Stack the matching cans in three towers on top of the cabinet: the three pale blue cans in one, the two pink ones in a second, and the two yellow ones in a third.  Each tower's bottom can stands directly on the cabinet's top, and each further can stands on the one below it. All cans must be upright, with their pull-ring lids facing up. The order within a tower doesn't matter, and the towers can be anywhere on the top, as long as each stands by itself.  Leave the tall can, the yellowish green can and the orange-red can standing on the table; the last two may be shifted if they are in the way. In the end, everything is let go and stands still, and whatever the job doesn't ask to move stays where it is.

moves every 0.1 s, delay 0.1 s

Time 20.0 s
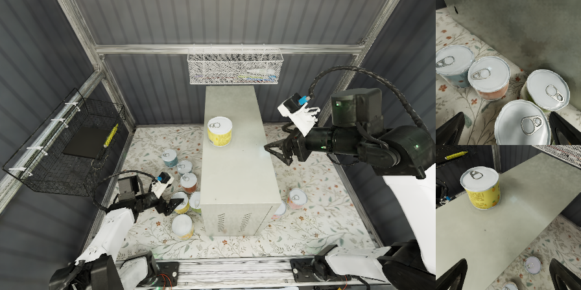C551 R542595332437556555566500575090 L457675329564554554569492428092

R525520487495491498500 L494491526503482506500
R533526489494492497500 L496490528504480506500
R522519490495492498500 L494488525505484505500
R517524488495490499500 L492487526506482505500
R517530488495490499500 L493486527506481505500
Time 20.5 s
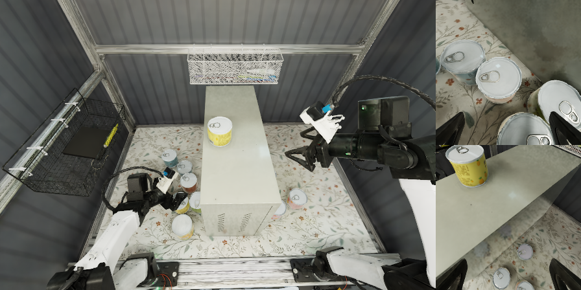C551 R554600330436557552563499578090 L457677334552561560580491440092

R525536489494491499500 L495485529506479506500
R515526491495492500500 L494484526507483505500
R511527490496491501500 L491482529508482505500
R510532490496491501500 L492481531508481504500
R516540490496492501500 L494480535508479504500
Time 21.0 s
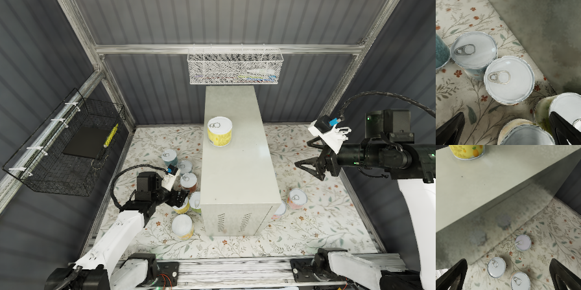C551 R563610329436560548560500580090 L458679336539567563588492454092

R510529492496493501500 L496475533510483503500
R507529492496492502500 L494473535510482503500
R508531492497493502500 L494473535510481503500
R513541491495494502500 L497474536509479503500
R508530493496494502500 L496475531510483502500
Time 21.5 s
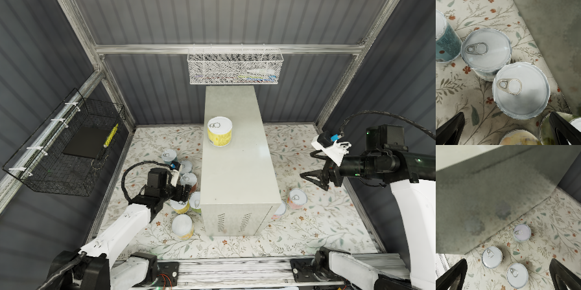C551 R571626327437563545558500582090 L459681341524572565595495471092

R506528494498494503500 L495476531509482502500
R507531494498494503500 L495477531509481502500
R511540494497495503500 L498478534508479502500
R507528495497495503500 L498478528508483501500
R506527496498495503500 L496480527508482501500
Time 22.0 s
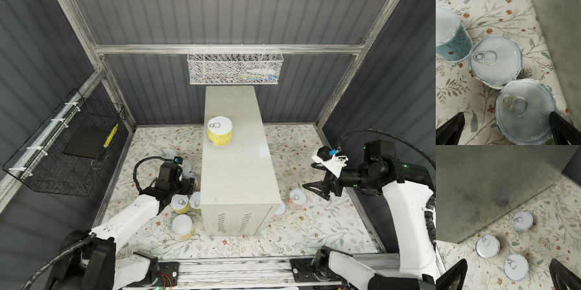C551 R577639326437565542555499583090 L460682347510575566599498487092

R507531497498495504500 L496482526507481501500
R510542495496495504500 L498484528506480502500
R506531496496496505500 L499482525507484501500
R505530497497495505500 L497484523507484501500
R506532496497496505500 L497487522507483501500
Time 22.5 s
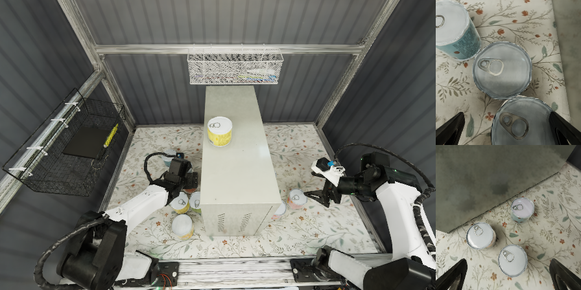C551 R582650325437566541553498585090 L460683351499577564600500502092

R509541495495496505500 L499490524506482501500
R505531495495497505500 L498490520506486501500
R505530495496496505500 L496490514506490502500
R506531494497497504500 L495490509505493502500
R507537493495497505500 L495489509505495503500
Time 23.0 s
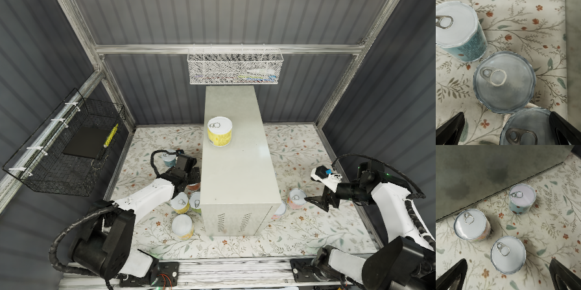C551 R587662326437567540551496586090 L461683355491577563599499515092

R505532493495497505500 L495489509505495503500
R503526493495497505500 L495489510506496503500
R502522493495498505500 L497489509506497503500
R500520491494498505500 L499490508505498501500
R498518490494499506500 L501491508505499500500
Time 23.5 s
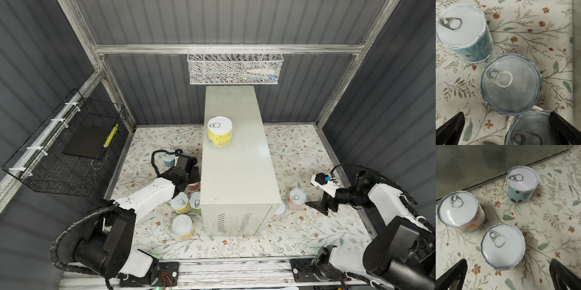C551 R591673326437567539549495587090 L459683355486576563598502519092

R497516490493499506500 L502492507504500499500
R497515489492499506500 L503494505503500499500
R497514490492499506500 L503496504
R496515489492500506500 L502497502
R496515488491500506500
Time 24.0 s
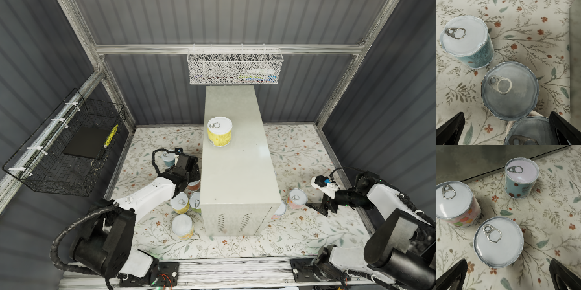C551 R593677327437567540548492588090 L459681357486574566598501520092

R494512488491500507500
R494509488491500507500
R493507488491500507500
R493507487491500507500
R492507487490500507500
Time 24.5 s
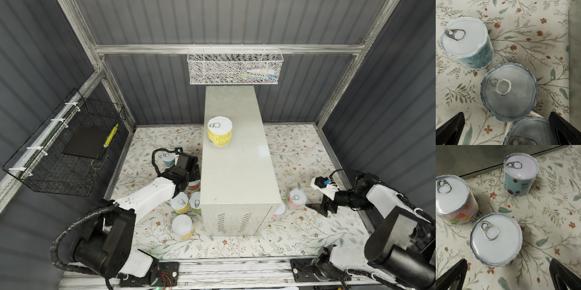C551 R593678327438567541547491588090 L459680357486574566598501520092

R492507487490500507500
R492505488491500507500
R493502489493500505500
R495500492495500504500
R496500495497500502500
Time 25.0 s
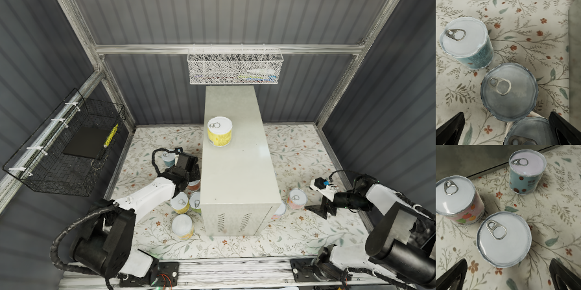C551 R592680324434566536548500588090 L459680357486574566598501520092

R498500498
hold
hold
hold
R504511503502500499500
R508521505504500498500
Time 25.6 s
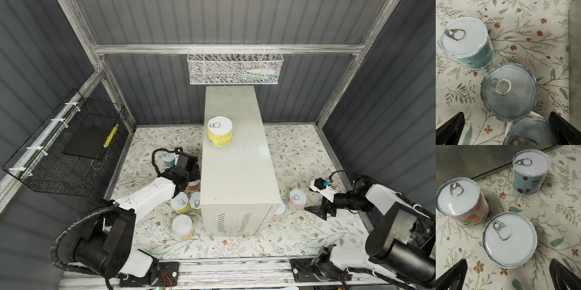C551 R591680323434566535548502588090 L459680357486574566598501520092

R506528506504500498500
R504528509505500497500
R498519513506500497500
R493513515505500497500
R489508517504500498500
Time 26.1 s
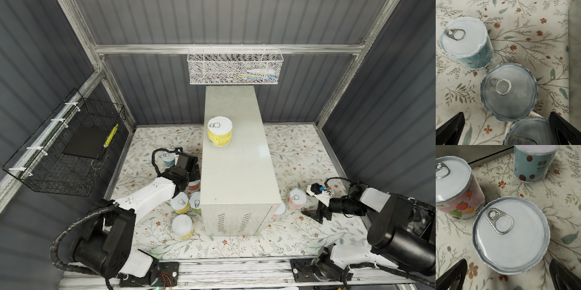C551 R591690323434566535548502588090 L459680357486574566598501519092

R488505516504501498500
R489503516503502499500
R490501516503502499500
R494498515504502499500
R495497514504502499500
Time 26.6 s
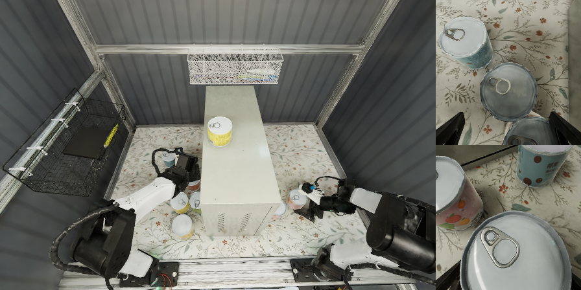C551 R585693326433567533547503588090 L459681357486574566598501519092

R495497512504501499500
R493497511504501499500
R493497511504501499500
R495496508503501499500
R498495507503501500500
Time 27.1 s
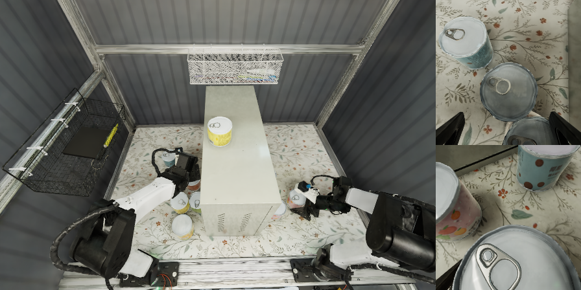C551 R582694327433567533548504588090 L459681357486574566598501519092

R500494506503501499500
R500494506504500499500
R500495506504500499500
R500495506504500499500
R500495506504500499500
R500495506504500499500
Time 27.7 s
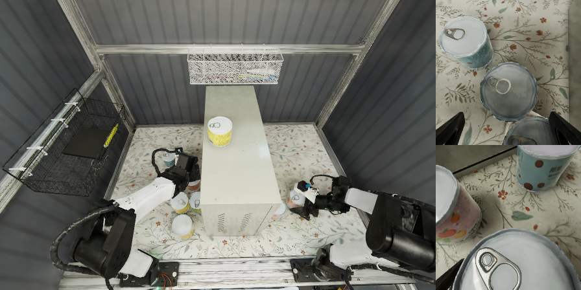C551 R582694327433567533548505587090 L459681357486574566598501519092

R500495505504500499500
R500496504
R500498502
hold
hold
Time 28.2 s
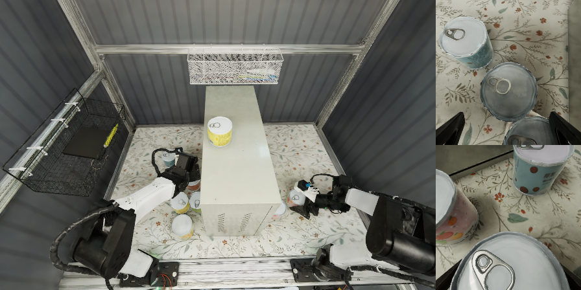C551 R582693328434567535549501587090 L459680357486574566598501519092

hold
R499500500500499500460
R499500500500499500460
R499500500500500500460
R500500500500500501460
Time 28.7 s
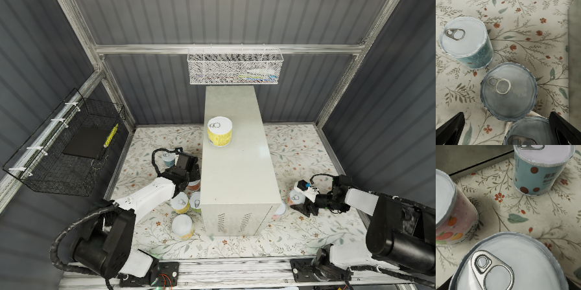C551 R582693328434567535548501588074 L459680357486574566598501519092

R500500500500500501460
R499486501
R497473501500501501490
R496456503500502500490
R496443507502503500490
R495434508501504500490
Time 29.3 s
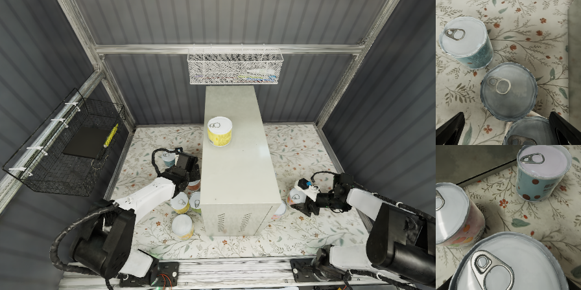C551 R581684329435566536549500587074 L459680357486574566598501519092

R493432504499505501490
R490430501497505502490
R489429499497506502490
R488428499496506502490
R488428498497507502490
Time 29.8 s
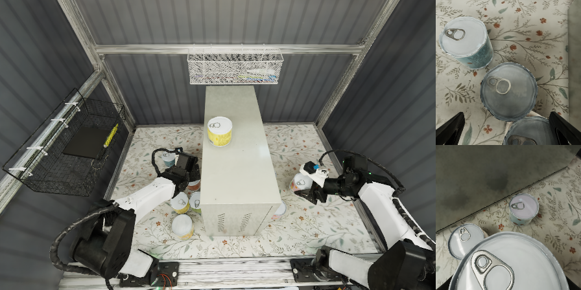C551 R577660331436566539551499586074 L459680357486574566598501519092

R488428499497507501490
R487428498498508501490
R486428499498508501490
R486429499499508501490
R486430500498508501490
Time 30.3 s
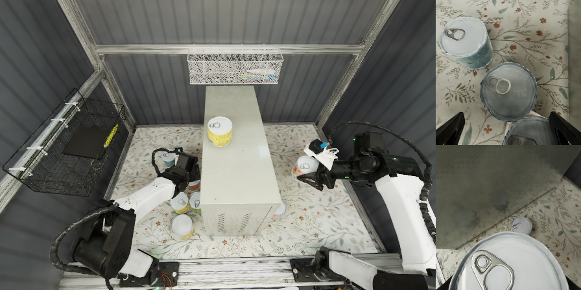C551 R570629331437565542556500583074 L459680357486574566598501519092

R485433502498509501490
R483438504498509500490
R481441503499510500490
R481449504499510500490
R482456506500511500490
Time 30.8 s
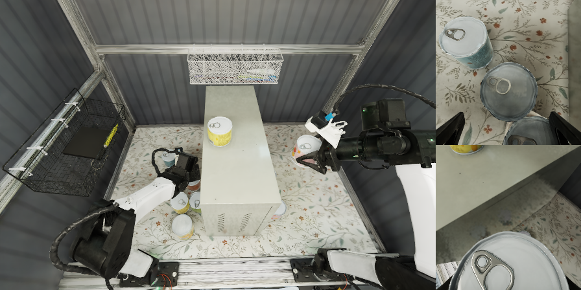C551 R560604330438565543559501581074 L459680357486574566598501519092

R491472507500510500490
R500484508501509500490
R506492509502508499490
R506491510505506499490
R504488511507504500490
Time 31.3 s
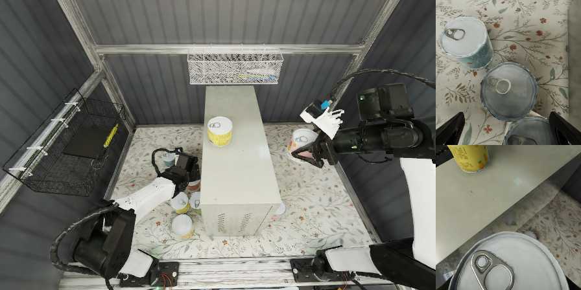C551 R557600329441569543563506577074 L459680357486574566598501519092

R503487511508503500490
R502486511508502500490
R501488510508501501490
R500492508506501501490
R500497505503500500490
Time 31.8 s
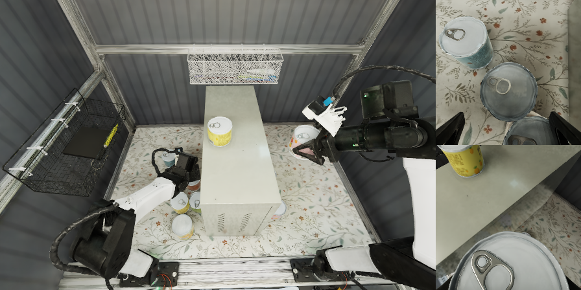C551 R557598331442567547565502576074 L459680357486574566598501519092

hold
hold
hold
R487497500499501500490
R473494500499502499490
R461490502499503499490
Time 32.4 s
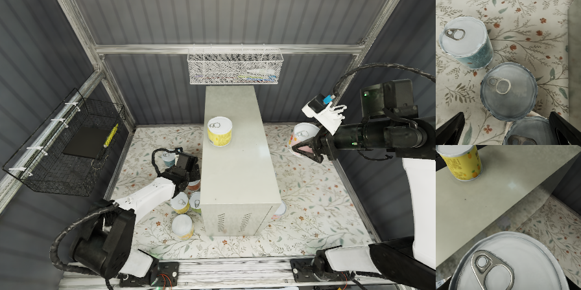C551 R555597332443566548565501576074 L459680357486574566598501519092

R459487505500506500490
R465488508500509500490
R466491509500510500490
R466494509500511500490
R473497507500510500490
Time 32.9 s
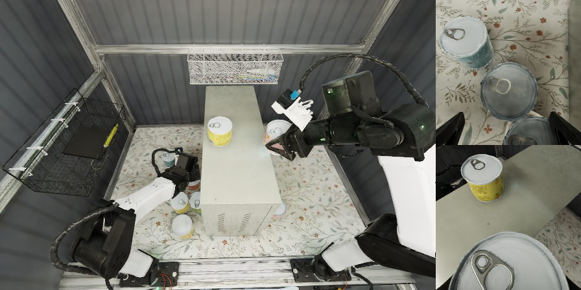C551 R535593332443567548565500576074 L459681357486574566598501519092

R476504507500510499490
R480507507500510500490
R485504507502508500490
R490510508502506501490
R495511508503505501490
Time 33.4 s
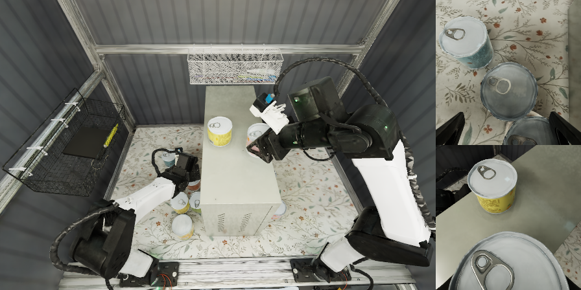C551 R525598332448570549569501573073 L459681357486574566598501519092

R497511505503504502490
R498496502506503504490
R499488500507502506490
R501491499506502505490
R502495499505502504490
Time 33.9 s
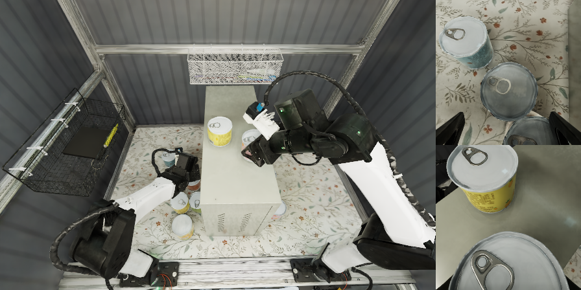C551 R524605334450571549570501571074 L459681357486574566598501519092

R502496499505502503490
R502498499504502502490
R502501499503501501490
R502501499
R502501498
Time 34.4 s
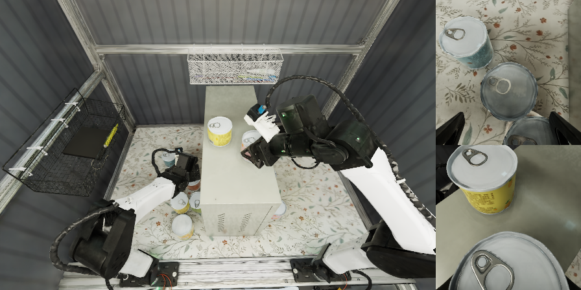C551 R524606334448568551571501571074 L459681357486574566598501519092

R503501498
R503501498
R504501497
R504500497
R504501497
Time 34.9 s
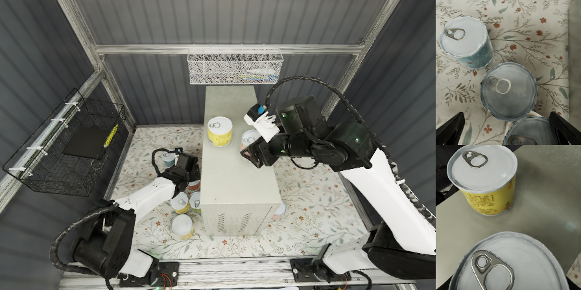C551 R523606334447567552571501571074 L459681357486574566598501519092

R504501497
R504501497
R503500498
R502501499
hold
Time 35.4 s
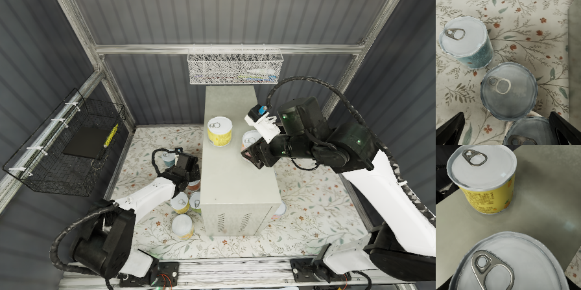C551 R524606334448567553571500570073 L459681357486574566598501519092

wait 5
R501500499500500500518
R501500499500501500518
R500501499500500500517
R499501500
R497502501
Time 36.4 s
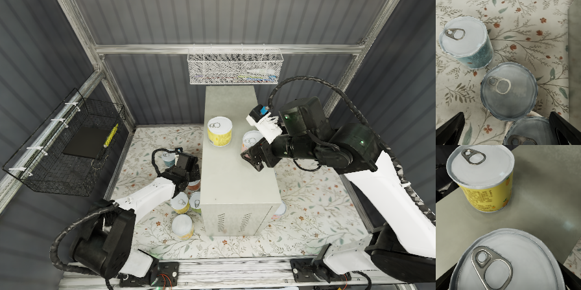C551 R525605333449567553572499570090 L459681357486574566598501519092

R497503501
R504501494 L504503506502499499500
R511499488 L508505512504498497500
R522493479 L508512513504499497500
R530487473500499501500 L506520512503501498500
R524490480 L503518508
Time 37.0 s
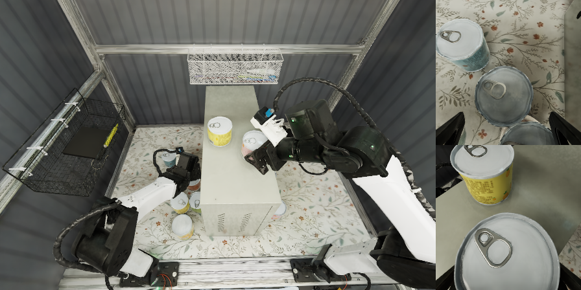C551 R529604329448567554572499570090 L461682359487572568598498520092

R523494482499497500500 L501518508
R521498487498497499500 L501519509
R519499488497496499500 L500521508499502500500
R512499490498496500500 L497523509497502501500
R505499493499496500500 L495525509495502502500
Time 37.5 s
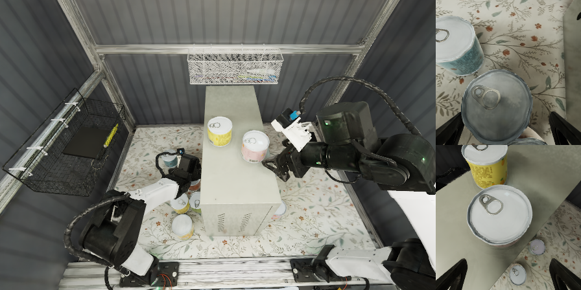C551 R538600323447566553571500571090 L462685362489570571598495520092

R500499497499497500500 L494526508494502503500
L494525507493502504500
L494524504492502504500
L494523503491502505500
R498499501 L493523502491502505500
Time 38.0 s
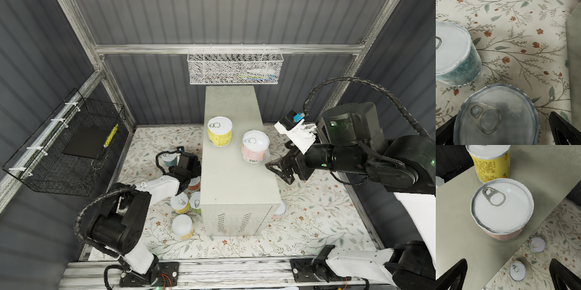C551 R539599321446566552569500572090 L461687367489569572598494520092

R498500502 L493523502491502505500
R498502502 L494522499492502504500
R499502502 L494521496492501504500
L494521494492501504500
L494521494492501505500
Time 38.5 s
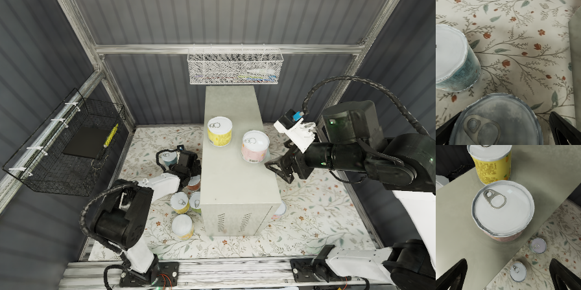C551 R539600322445567551569501573090 L460688369489569571598495519092

L493521494492501505500
L493521494492501505500
L494521494492501505500
L494521494492501505500
L494520493492501504500
L495519490492501504500
L495517489493500503500
L495517489493500503500
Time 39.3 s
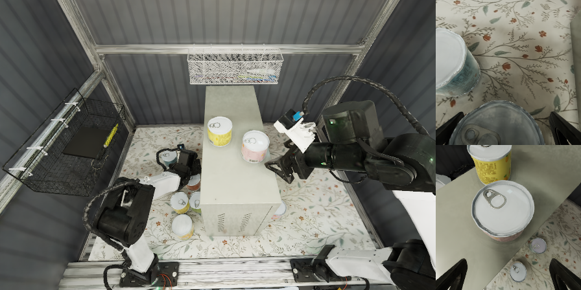C551 R539600322446567551569501573090 L460689371489569571598496519092

L496516489493500503500
L496516489493500503500
L496516489493500503500
L496516489493500503500
L496516488493500503500
L496516488493500503500
L496516488493500503500
L496516488493500503500
L495506491493497503500
L494497494493494503500
L492497493493488503500
L491496493496482502500
L492498496500481501500
L493500498502482501500
